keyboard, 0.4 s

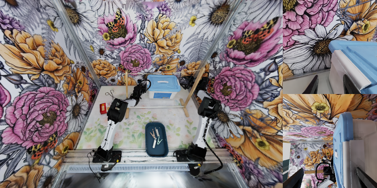R 413 582 675, -85 1 53, 0 100 -1, 89. L 29 630 676, 38 1 93, 91 -17 -37, 43. Camera 795, 0 76 65, 100 0 0

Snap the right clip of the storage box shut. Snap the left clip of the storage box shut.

R> d12 x1 L> a12 r1 s2 q4
